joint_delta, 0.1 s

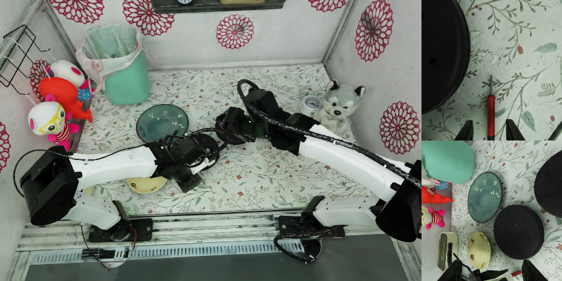R joints 45 69 57 -27 -2 60, 256 -42 229, 56 58 -60, 0 -72 -69, 55. L joints -57 79 42 -35 1 1, 151 73 52, 17 -27 -95, -84 -54 0, 32. Camera -198 -1 832, 55 1 -84, -1 -100 -2

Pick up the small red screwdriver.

L498518472548500502500
